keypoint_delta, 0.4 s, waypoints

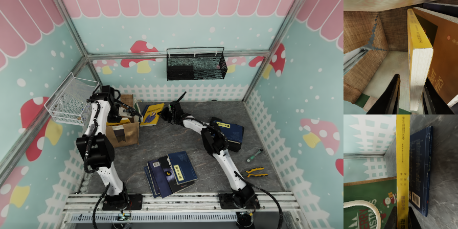R -93 808 673, -77 44 45, 43 89 -14, 13. L -330 689 538, -7 96 27, 16 27 -95, 27. Camera 890, 0 77 64, 100 0 0

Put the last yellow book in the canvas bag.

R560421436496491495480469497 L509460448497496529496480532
